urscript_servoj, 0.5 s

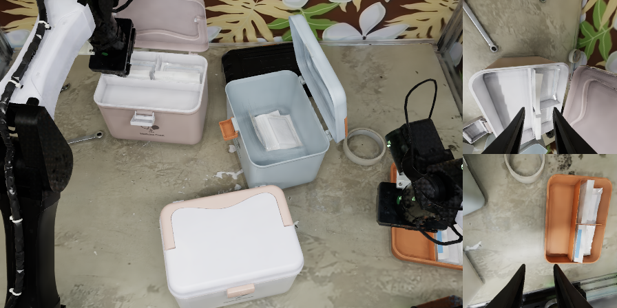R joints 12 60 44 -59 9 22, 202 -284 113, 27 -11 -96, -19 -98 6, 43. L joints -11 131 134 -71 -1 -94, 515 210 174, 35 -4 -93, 93 -12 36, 42. Camera -98 16 789, 54 -2 -84, -3 -100 0
servoj([0.2061, 1.0481, 0.7683, -1.0349, 0.1597, 0.3766]) # right
rq_move(141) # right
servoj([-0.1896, 2.2852, 2.3357, -1.2340, -0.0111, -1.6421]) # left
rq_move(142) # left

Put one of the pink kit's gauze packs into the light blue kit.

servoj([-0.0756, 1.1715, 0.7143, -0.8141, 0.0406, 0.1115]) # right
rq_move(140) # right
rq_move(143) # left
